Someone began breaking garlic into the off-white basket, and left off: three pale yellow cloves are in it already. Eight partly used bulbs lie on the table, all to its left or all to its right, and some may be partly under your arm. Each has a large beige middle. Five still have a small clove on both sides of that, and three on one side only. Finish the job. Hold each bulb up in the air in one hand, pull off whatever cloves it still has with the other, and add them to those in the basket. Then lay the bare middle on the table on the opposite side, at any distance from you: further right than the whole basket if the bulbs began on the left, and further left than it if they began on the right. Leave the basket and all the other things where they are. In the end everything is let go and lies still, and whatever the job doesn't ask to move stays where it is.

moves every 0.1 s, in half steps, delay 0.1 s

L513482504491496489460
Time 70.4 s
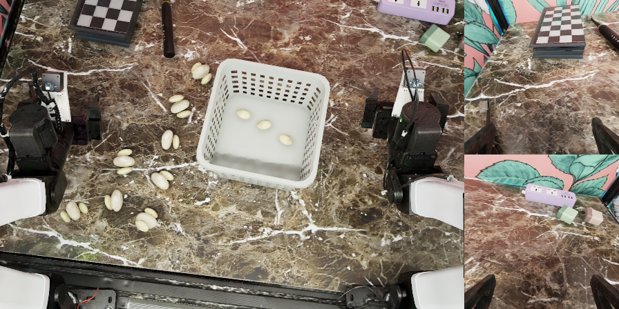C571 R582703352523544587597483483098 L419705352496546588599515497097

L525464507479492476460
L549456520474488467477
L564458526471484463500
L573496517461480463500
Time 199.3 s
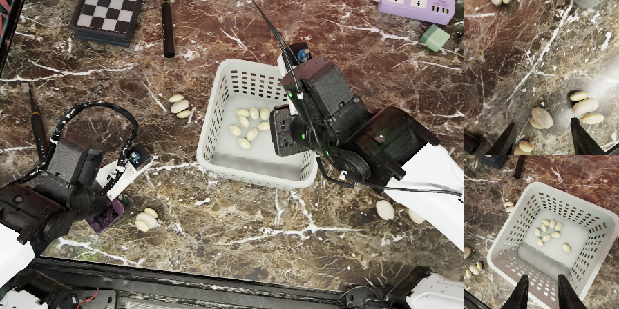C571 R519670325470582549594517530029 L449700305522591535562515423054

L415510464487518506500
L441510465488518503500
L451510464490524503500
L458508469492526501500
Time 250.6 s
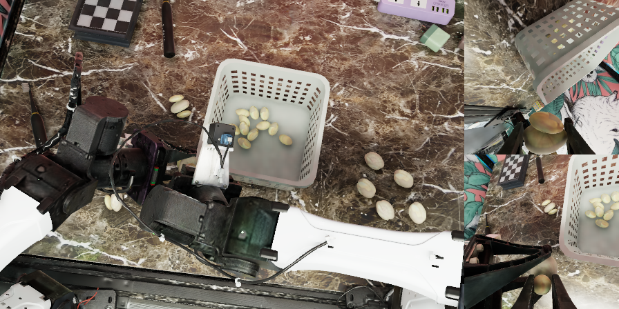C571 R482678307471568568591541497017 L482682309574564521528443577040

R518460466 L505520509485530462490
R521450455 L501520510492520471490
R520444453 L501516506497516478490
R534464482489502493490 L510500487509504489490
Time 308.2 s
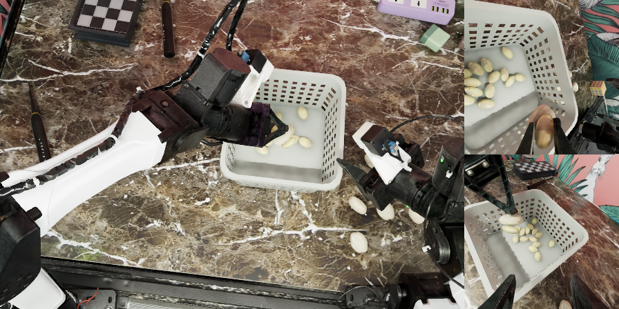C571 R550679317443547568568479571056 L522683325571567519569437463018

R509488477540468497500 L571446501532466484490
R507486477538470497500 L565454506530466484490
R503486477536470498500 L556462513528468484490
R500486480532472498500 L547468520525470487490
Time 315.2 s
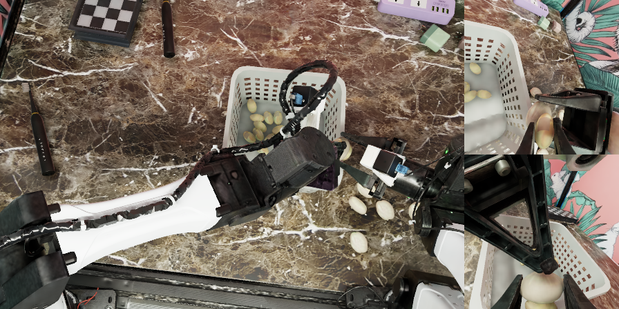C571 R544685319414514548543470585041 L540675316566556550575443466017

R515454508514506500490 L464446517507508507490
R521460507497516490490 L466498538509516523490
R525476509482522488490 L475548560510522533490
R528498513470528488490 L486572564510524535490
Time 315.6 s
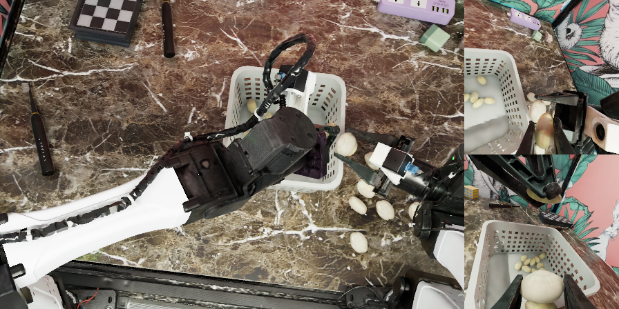C571 R545679320414509551545465582041 L535663319567554551574445461017

R528526513458530489490 L499584559508526533490
R530532510458530489490 L507594554508528531490
R530520510464530486490 L508592551508530529490
R528514511468530486490 L511582553509528525490
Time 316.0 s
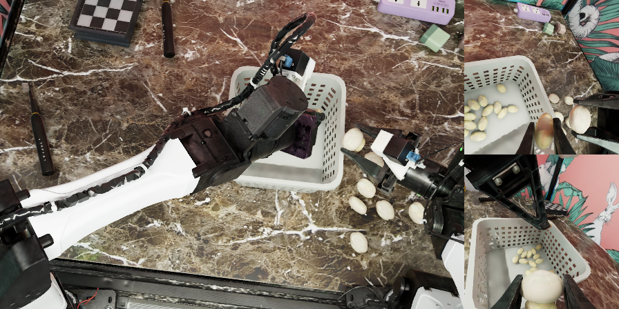C571 R548679321421521558553474581041 L532674329564562546576458451017

R527510509470530486490 L512582549511528523490
R529508508470530486490 L514588545511530523490
R527506507472530487490 L515590538511530523490
R527504507472530487490 L519592536511530521490
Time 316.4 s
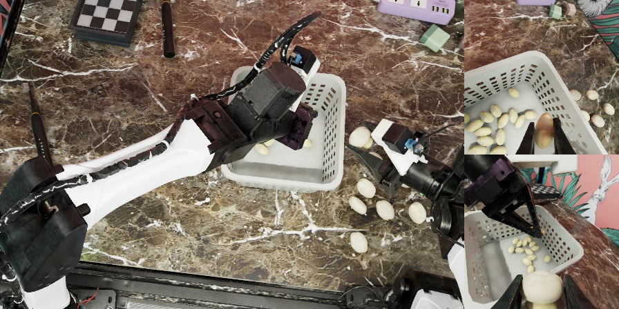C571 R552680323431534564561480576041 L532686336560569541574470440017

R527502505472532487490 L518592532512528519490
R527500507474532487490 L520590528512528517490
R523498505454544522490 L519594524509520511490
R519500504434558557490 L521596522507512505490
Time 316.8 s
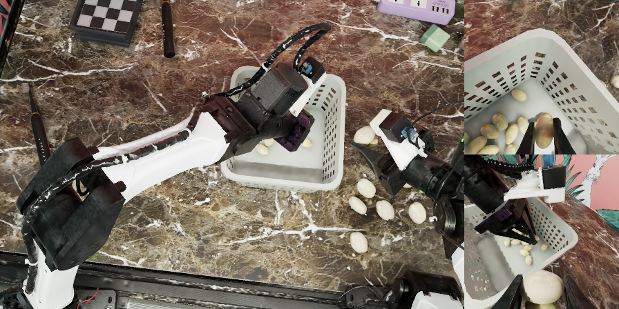C571 R554680323441545567570487570041 L533700339558574535568481429017

R514500502444550555490 L516570518504506500490
R510494503438556570490 L512560515
R508490503430564583490 L507556511
R506488503420574599490 L503552508
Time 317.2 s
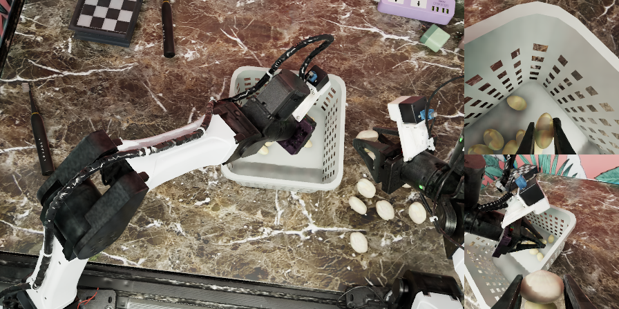C571 R555682322444549567583528549041 L536707341559573535565483426017

R507486505413578608490 L499552504
R507486505411580610490 L494548503497498504514
R507486505409582612490 L496542502496498502513
R507484505411582612490 L492512501496498502514
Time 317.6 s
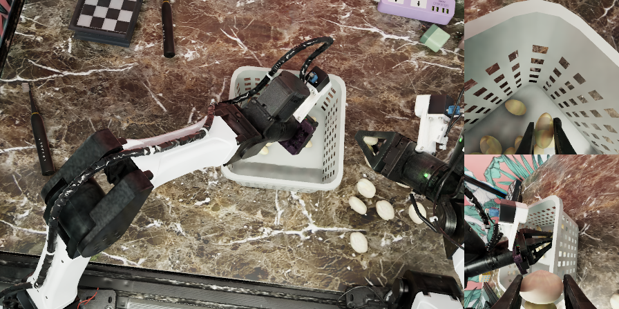C571 R555682322444550566564577497041 L537708341560572536564483425023

R507484505411582612490 L488482498
R507484505436562583490 L485482496495498505500
R507484505462540549490 L485450494498494500500
R507484505483522524490 L489414493503490492500
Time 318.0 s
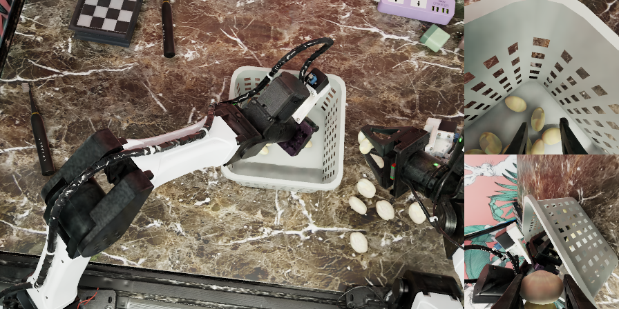C571 R554682322443549566513585448041 L536709341558574534565483426031

R507484507493512511490 L493384493506486487500
R507484507500508504490 L500378480508482483500
R507484507 L504394465504480485500
R507484505504504498490 L508416451501480488500
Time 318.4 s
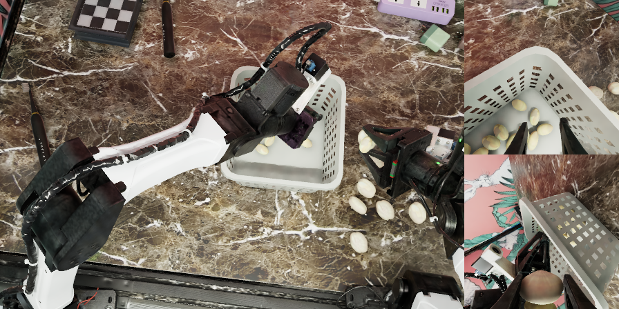C571 R554682322443549566503581442041 L535693340562568540567481428031

R505486505505502495490 L513436440501480490500
R504490503 L514448438501478490500
L516450437501476488500
L507462461501480490500
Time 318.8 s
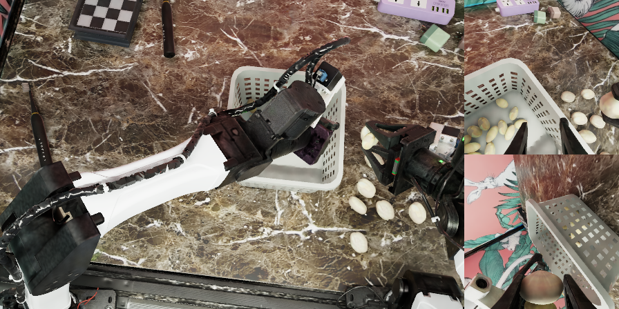C571 R555680322444548568502582443041 L540683330563563545570478432031

L509460463502478488500
L513460456504476487500
L520454449506476485500
L517456456504482485500
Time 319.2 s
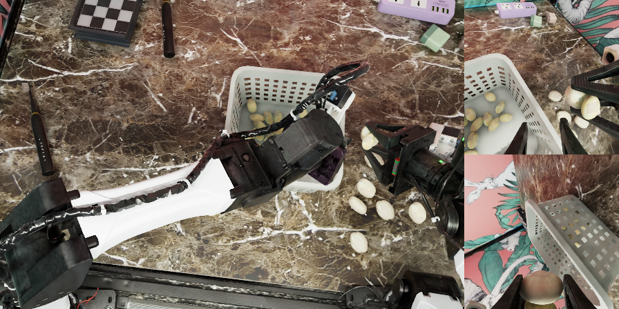C571 R555680322444548568503582443041 L544680321562561549573477436031

L514456466506480483500
L509456479506478481500
L508456483506478481500
L508458481506480481500
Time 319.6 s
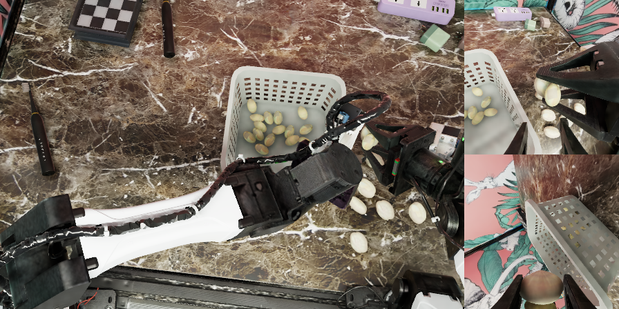C571 R555680322444548568504583444041 L548677313562557554575474440031

L506460483506484483500
L504468500506486485500
L504474514506488487500
L504482518507490489500
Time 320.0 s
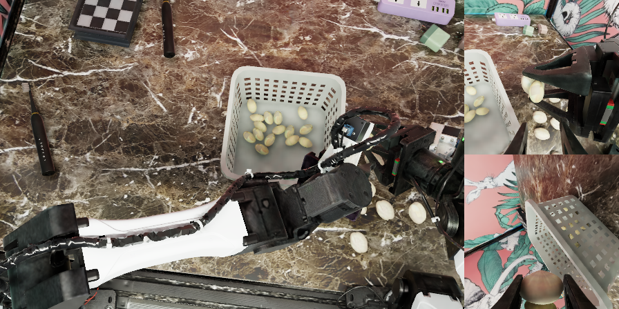C571 R555680322444548568504583444041 L550674310563552557576472442031

L508488517507492489500
L510496519505494491500
L508502519505494493500
L506510515504494498500
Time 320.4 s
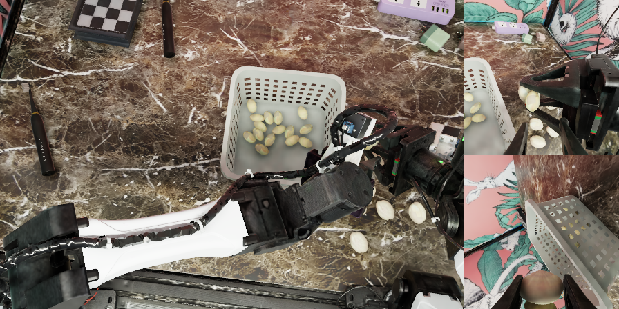C571 R555680322444548568504583444041 L551671311565548559575469442031

L502514514
L500518514
L499518512
L499518512
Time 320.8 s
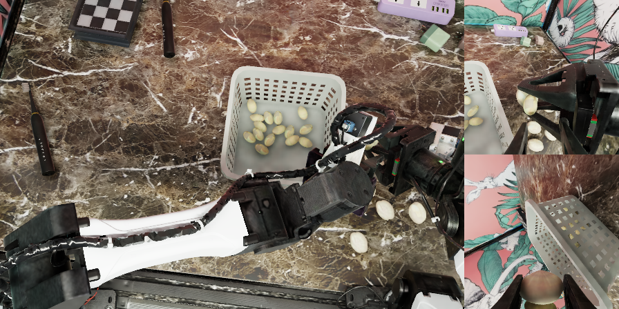C571 R555680322444548568504583444041 L552671311566546560575468442031

L499516510
L499510508
L499502504
hold
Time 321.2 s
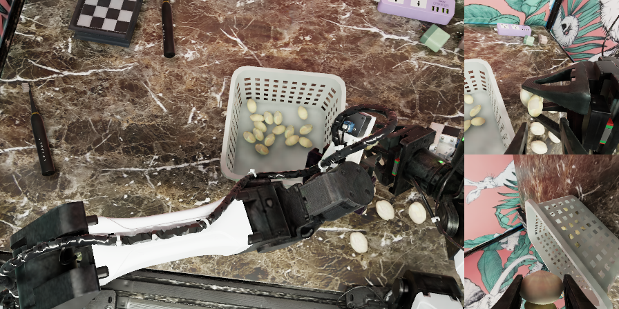C571 R555680322444548568504583444041 L552673313564547561577469444031

hold
hold
hold
L499506510508490499500
L499510520516480498500
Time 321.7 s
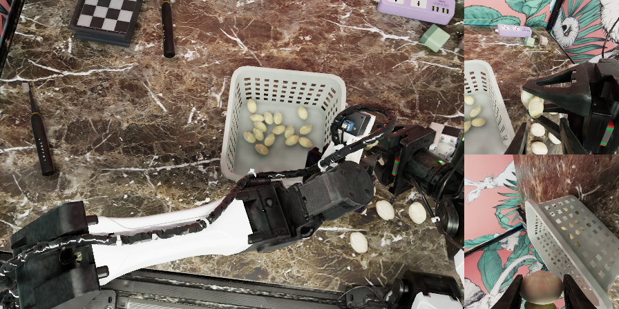C571 R555680322444548568504583444041 L552673313563546562577469444031

L499512520514480498500
L502516518512486499500
L508508513510492497500
L511502511509498495500
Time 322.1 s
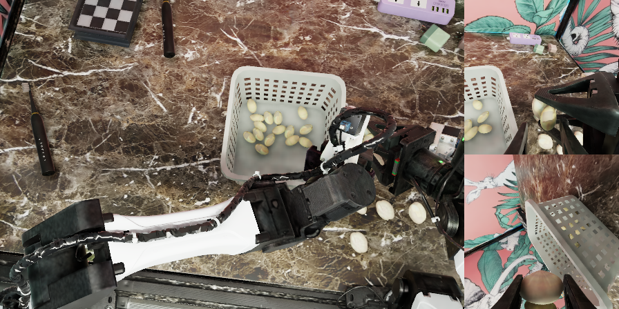C571 R555680322444548568504583444041 L551675317558541570582472449031

L513504510507500495500
L513504504505500495500
L511504505
L511506509506500497500
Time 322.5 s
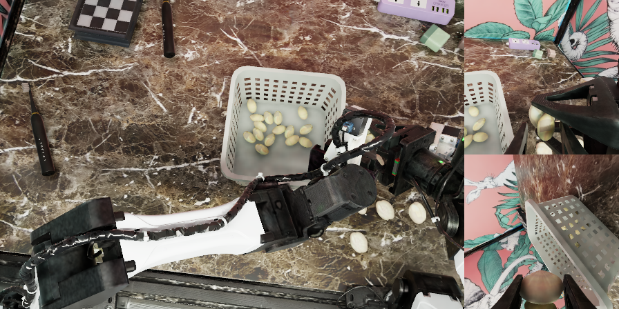C571 R555680322444548568504583444041 L553675319558537572581472449032

L511506509
L507504507
L504500503
L502496502
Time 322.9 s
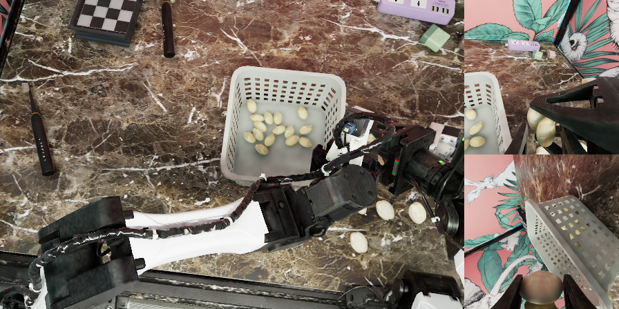C571 R555680322444548568504583444041 L554676319559536573581473448032

hold
hold
hold
hold
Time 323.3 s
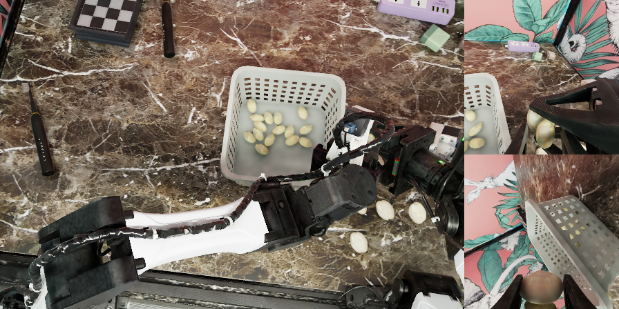C571 R555680322444548568504583444041 L555676320559535573581472448032

L502498500500500498469
L502500500500500498469
L500500502500500500484
L500500500500500500484
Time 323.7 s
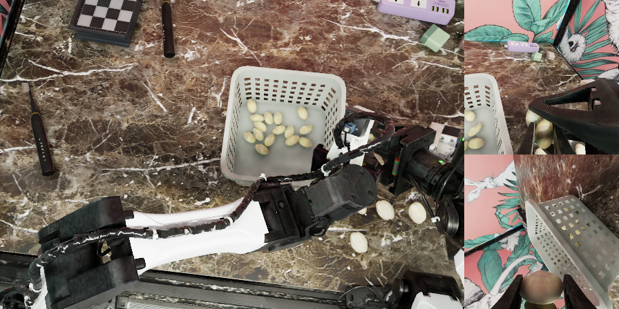C571 R555680322444548568504583444041 L555676320559535573581472448017

L500500502500500500484
R499504506499486510490 L495494491
R499506510498472518490 L490490481
R495506511499458526490 L482482468
R496504513503454528490 L474474455
R501500510510466517490 L471460441
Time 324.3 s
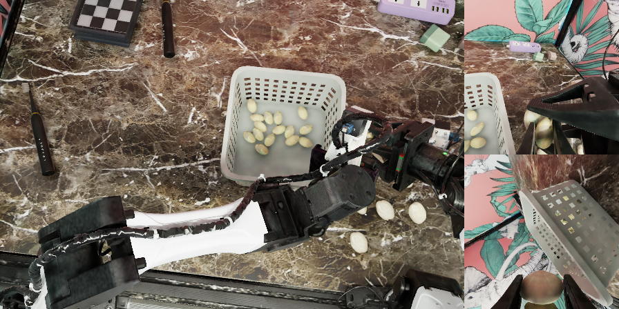C571 R554682324429544555501579439041 L553677319558535574582473449017

R497488504515474510490 L468446434
R496498500521482493490 L458452471495504507490
R507516509521492477490 L447474509490504519490
R516528516522498469490 L445502543489506528490
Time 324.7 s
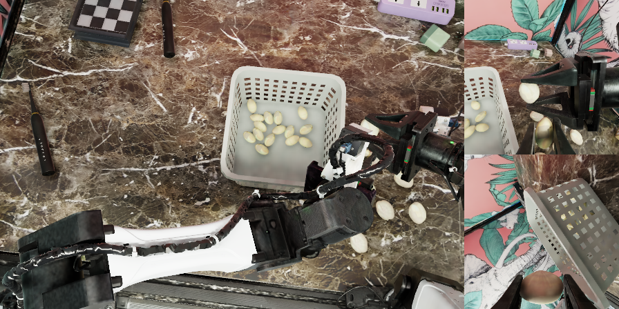C571 R555681326424539552506583445041 L551673312559536572581474447017

R519534522520502465490 L449520563488508530490
R521538522518504464490 L460522565487512528490
R516536512511502472490 L480504535490514519490
R513540510509502473490 L490510530490516517490
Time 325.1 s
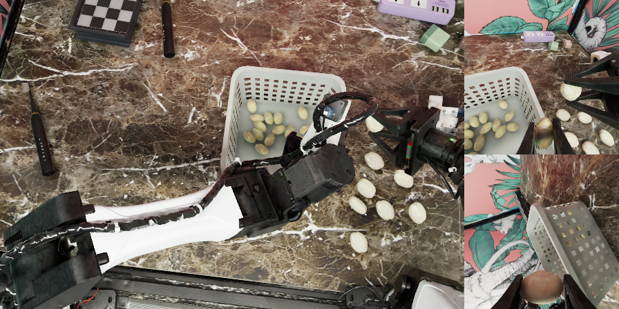C571 R558682330431544558518587455041 L542677325552548571585483450017

R513544510508502471490 L490526533491518521490
R516550514510502467490 L488540548487520526490
R511546509507502473490 L487536538489514522490
R513546508507502473490 L488542534489516522490
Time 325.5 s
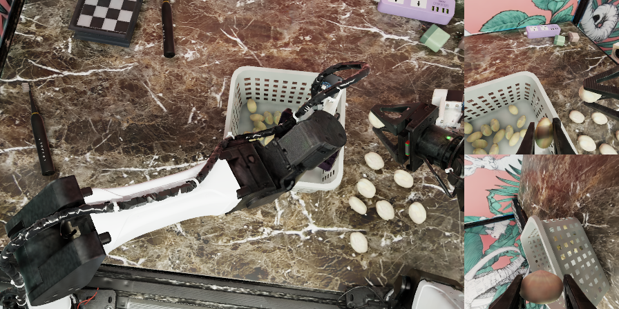C571 R561685332438549562529587460041 L539680334550554567584488447017

R515546510506500469490 L493550525489518522490
R518548514508500465490 L498558532487520524490
R513542508504500471490 L499546522490516519490
R513542508506500471490 L496554517488514520490
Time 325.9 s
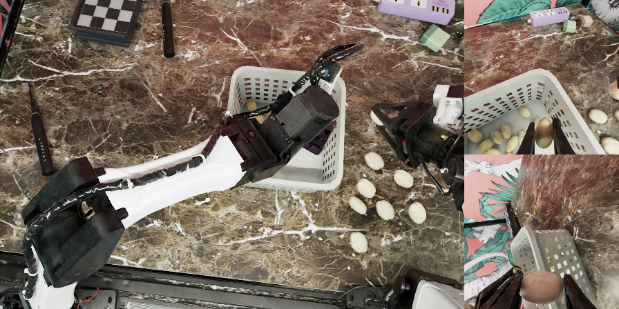C571 R563688335445553564540584464041 L537688341547562562582495443017

R515544510506500467490 L503560506488516520490
R518548514507500463490 L507572509487518522490
R515544508504502471490 L504558503488516518490
R517546510504502467490 L500562502491512511490
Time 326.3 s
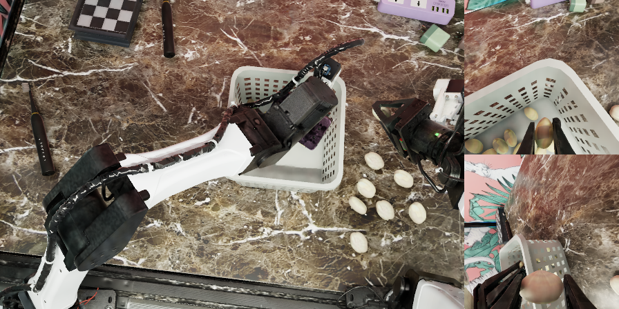C571 R565691337453557567552580468041 L537698345544569557579500439017

R522548513505500461490 L506564499495508507490
R520546512503500463490 L512554497496508502490
R524550515505500457490 L511556495496506500490
R526552517506500449490 L509548495496506499490
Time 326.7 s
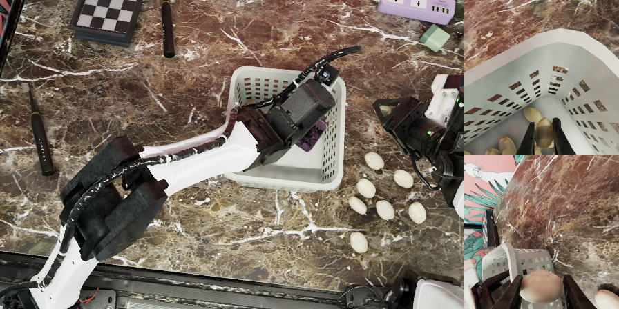C571 R567694340462562569563572471041 L537708346542573555578503437017

R529560521505498443490 L507528495
R533564520504500439490 L505516493
R535564520504500437490 L501508494498502498514
R536562518502500435490 L501506492498502500513
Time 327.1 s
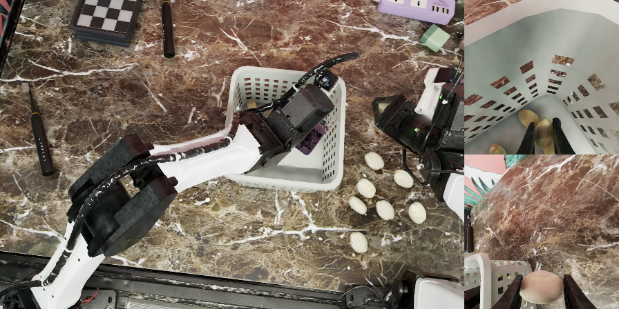C571 R570700344476567570579555474041 L538712347543573554577502437017

R534560516500498436490 L497480488496502500523
R534562512500498436490 L494452485496502500512
R529558504499500444490 L490424481490498501507
R524556499498500454490 L490392481488494499500
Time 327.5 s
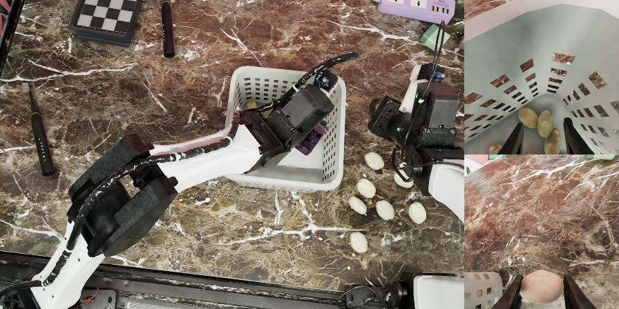C571 R573709348495571570593528478041 L537713346540575552577503437040

R521548493499502462490 L496368484487492496500
R517542492497502474490 L487356479483486494500
R514542486494502483490 L472366473477480497500
R510538485493502489490 L460390467474480499500
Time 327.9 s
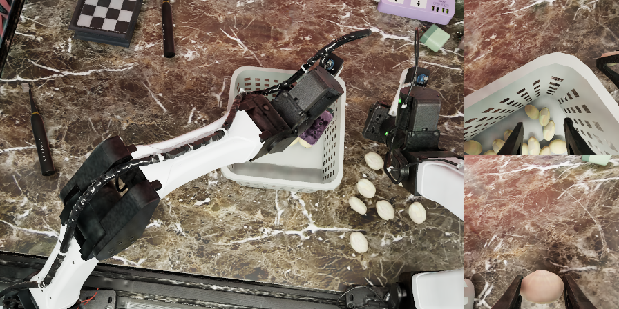C571 R575713348504571570596516478041 L537699346539576552580499440040

R508536483491502491490 L433422460470476502500
R506534481491502493490 L410446457466474504500
R506532481491502493490 L405456462468474504500
R504530481493500495515 L399462464470474504500
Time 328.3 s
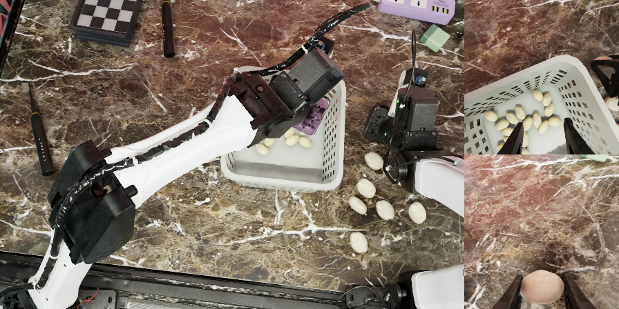C571 R575715348506572569596514477041 L530689344533582546586493450040

R504528481493500495515 L394470459470474506500
R504526483493500495514 L400474456470476506500
R504526481493500495500 L404476458472474503500
R504526481493500495500 L412478461474476503500
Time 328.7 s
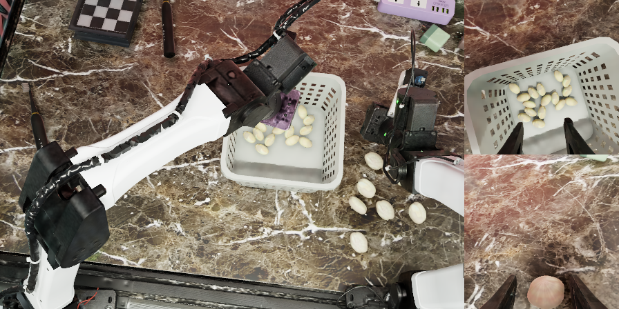C571 R576715348506572569597514478054 L516687342525588540592491462040

R504526481493502495500 L420482460476478503500
R502524484494502497500 L433482462480482502500
R501516490 L451482466486486502500
R501506496 L458482467486488502500
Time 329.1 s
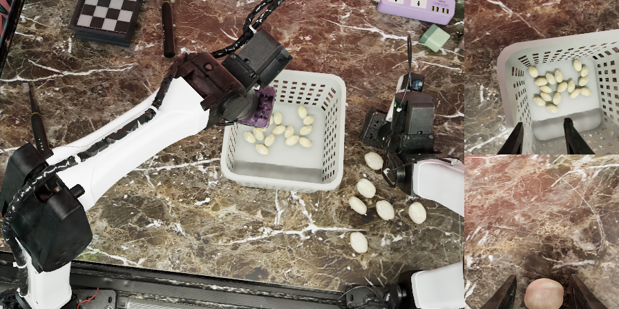C571 R576718346507574567597511477054 L506687340519592534596490473040

L462482470486486502500
L460482471486486502500
L460480473488486501500
L462480472488488501500
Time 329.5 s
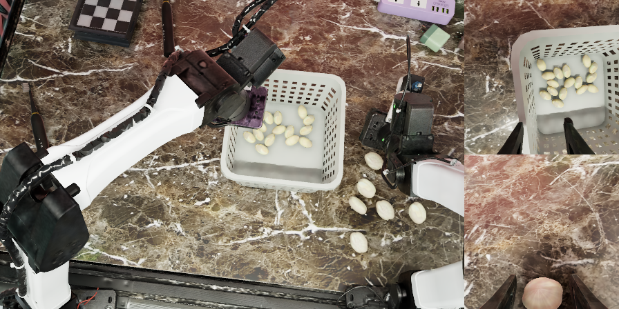C571 R576719346508574567597511477054 L503688338516594531597490479040

L464478472488488501500
L464480472488488501500
L469478474490490501500
L475476475492492501500
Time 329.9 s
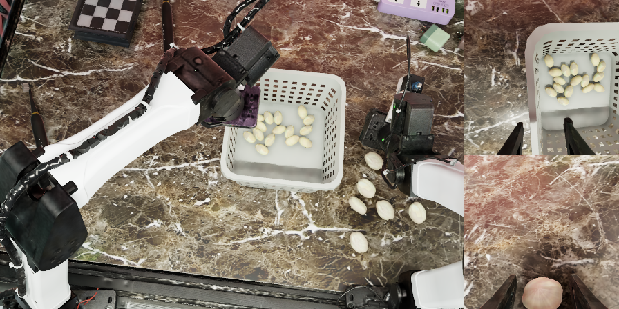C571 R576719346508574567597511477054 L500689338514595528598491484040

L479476474494494501500
L483474476
L483474478
L485474478
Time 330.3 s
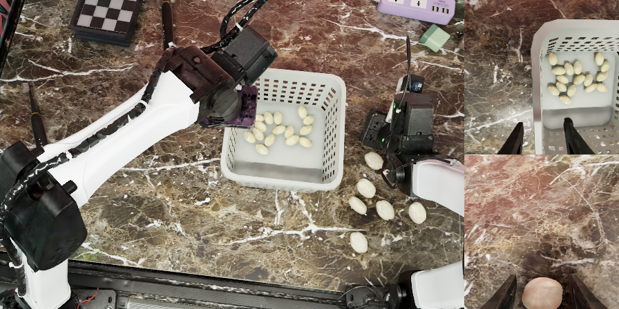C571 R576719346508574567597511477054 L499689337512595527599491487040

L488476481
L492486487
L495498491
L500506496
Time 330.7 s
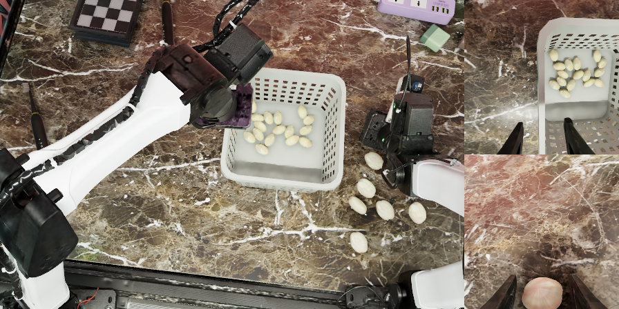C571 R576719346508574567597511477054 L497685335513595527599490488040

L502506498
L502504500
L502504500
L502504502
L502504502
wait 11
R500474498 L503522506
R501448496 L505540511
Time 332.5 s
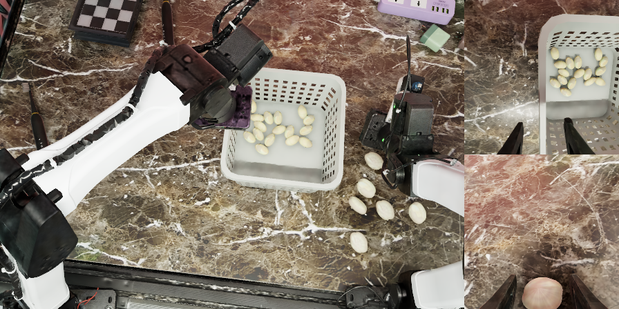C571 R576719346508575566597511477054 L497685335513596526599490488040

R503418496 L505550511
R504398503 L506548513
R505414505 L506532513
R504430498 L506520513
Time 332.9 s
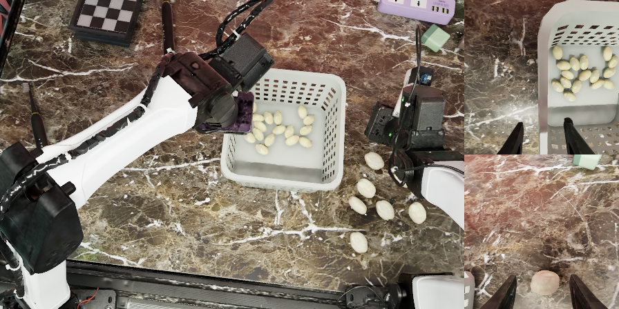C571 R576707346507573568597512477054 L497692335511596525599491488040

R503446492492500499500 L504516514
R503460494494500499500 L499514510
R502468500 L497512506
R502480500 L495508505
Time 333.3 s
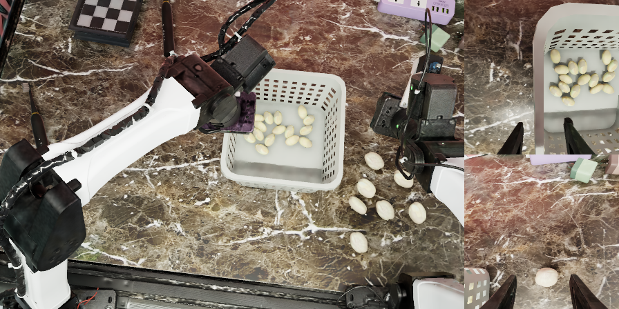C571 R576699345507574567597511477054 L499694337513596526599490488040

R502484504 L497506504500502500460
R503480508 L494506503500502500460
R503478510 L494506503500500500482
R503476512 L494506503
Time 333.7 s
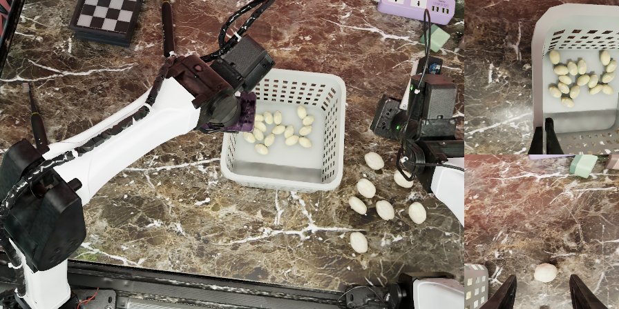C571 R576700344507576565597511477054 L499694337513595527599490488003

R503478512 L494506501
R501482510 L494506501
R500492504 L486506504498502502498
L479504509498504502498
